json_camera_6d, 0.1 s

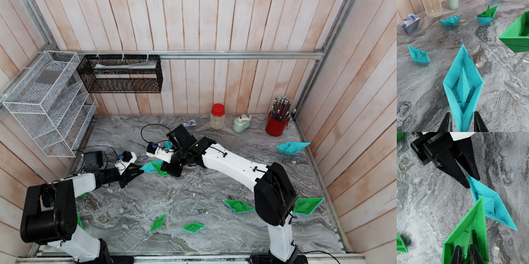R -133 137 847, -63 39 67, 21 -75 63, 11. L -245 159 925, 80 -8 60, 49 66 -57, 19. Camera 901, -1 -65 -76
{"right": {"position": [-0.133, 0.137, 0.847], "rotation": [-0.745, -0.539, -0.393, 0.209, -0.748, 0.630], "gripper": 0.011}, "left": {"position": [-0.245, 0.159, 0.925], "rotation": [0.352, -0.747, -0.564, 0.490, 0.661, -0.568], "gripper": 0.019}}

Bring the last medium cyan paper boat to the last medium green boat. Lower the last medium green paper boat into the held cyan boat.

{"right": {"position": [-0.107, 0.154, 0.817], "rotation": [-0.719, -0.348, -0.602, -0.209, -0.718, 0.664], "gripper": 0.008}, "left": {"position": [-0.230, 0.203, 0.890], "rotation": [0.348, -0.693, -0.631, 0.363, 0.721, -0.591], "gripper": 0.016}}
